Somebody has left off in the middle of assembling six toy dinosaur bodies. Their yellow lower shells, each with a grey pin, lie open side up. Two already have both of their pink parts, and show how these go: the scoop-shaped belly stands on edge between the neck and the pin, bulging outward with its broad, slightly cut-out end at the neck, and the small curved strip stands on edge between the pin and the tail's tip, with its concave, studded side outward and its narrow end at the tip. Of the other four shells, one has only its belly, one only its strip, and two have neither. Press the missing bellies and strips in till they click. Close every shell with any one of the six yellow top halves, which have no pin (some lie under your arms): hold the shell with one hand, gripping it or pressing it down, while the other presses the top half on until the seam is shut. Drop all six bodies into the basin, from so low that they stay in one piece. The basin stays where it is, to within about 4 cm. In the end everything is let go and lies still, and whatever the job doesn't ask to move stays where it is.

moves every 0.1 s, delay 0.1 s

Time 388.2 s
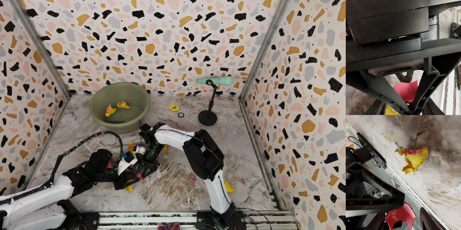C549 R465698330448561440567572516048 L466698331578558522543475413044

L499505500
L499505499
R505498501500499499500 L499504499
R509496501499498498500 L499504500
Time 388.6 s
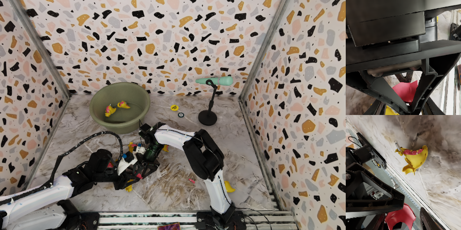C549 R465698330448561440567572516048 L466697331579558522543475413044

R513493510501499497500 L497506499498499502490
R516490519503501496500 L495508498497499503490
R527493525508505492500 L488515494495498508490
R539498524512509487500 L482522490492497513490
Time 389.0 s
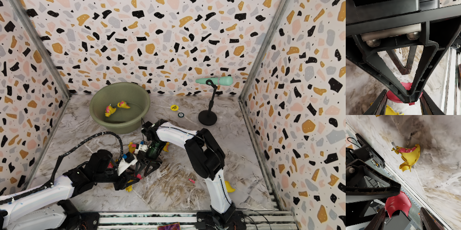C549 R468697332449563441569571516048 L466698331578558522543475413044

R560504515515515479500 L475522488488496523490
R575507509518520474500 L470518489486495531490
R584511508521525470500 L471506494486497539490
R586515511522529469500 L471499498486498546490
